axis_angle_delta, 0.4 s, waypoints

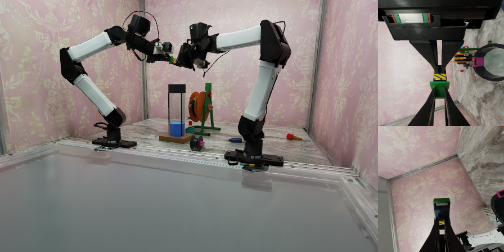R 209 72 382, 61 78 -17, -35 7 -93, 9. L 184 119 392, 82 -48 -31, -32 6 -94, 15. Camera -796 -343 273, 92 33 -19, 34 -94 0

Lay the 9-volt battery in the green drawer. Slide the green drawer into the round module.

right position: -1.5 -1.8 0.1; rotation: -0.86 0.51 -0.02 0.8; gripper: 0.8
left position: 0.1 0.1 0.1; rotation: -0.05 -0.03 1.00 0.5; gripper: 0.0
